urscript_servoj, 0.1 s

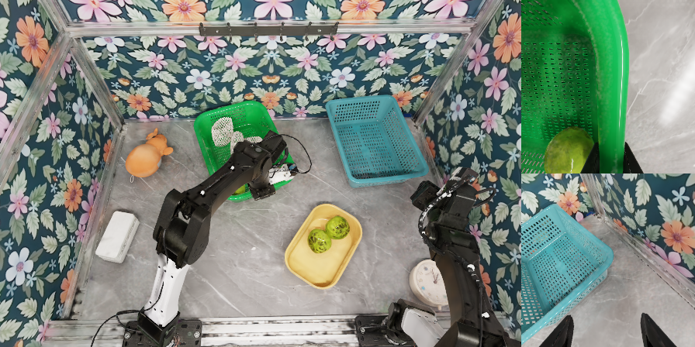R joints -19 59 38 -8 3 21, 322 -425 195, 78 -33 -53, -52 -82 -25, 57. L joints -35 123 109 -61 -2 36, 389 41 98, 17 -6 -98, -94 -32 -14, 18. Camera -87 50 965, 53 -1 -85, -2 -100 0
servoj([-0.3293, 1.0285, 0.6550, -0.1429, 0.0550, 0.3590]) # right
rq_move(98) # right
servoj([-0.6073, 2.1476, 1.9089, -1.0704, -0.0395, 0.6251]) # left
rq_move(205) # left

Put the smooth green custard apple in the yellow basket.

rq_move(97) # right
servoj([-0.6712, 2.1984, 1.9840, -1.1012, -0.0638, 0.4845]) # left
rq_move(223) # left
